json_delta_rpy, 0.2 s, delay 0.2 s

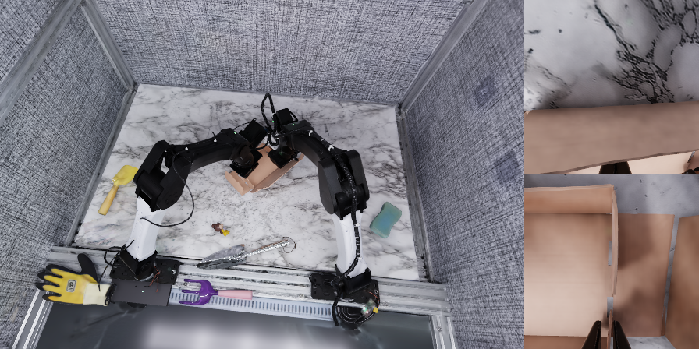R 419 -77 22, 15 18 -97, 74 -67 -1, 10. L 381 21 15, 20 -16 -97, 77 -58 26, 0. Camera -106 -50 915, 46 3 -89, 9 -100 2

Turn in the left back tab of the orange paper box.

{"right": {"position": {"x": 0.5, "y": -0.3, "z": -0.2}, "rotation": {"roll": -0.2, "pitch": 0.0, "yaw": 0.0}, "grip": 0.12}, "left": {"position": {"x": -0.4, "y": 0.1, "z": 0.3}, "rotation": {"roll": 0.1, "pitch": -0.1, "yaw": 0.0}}}
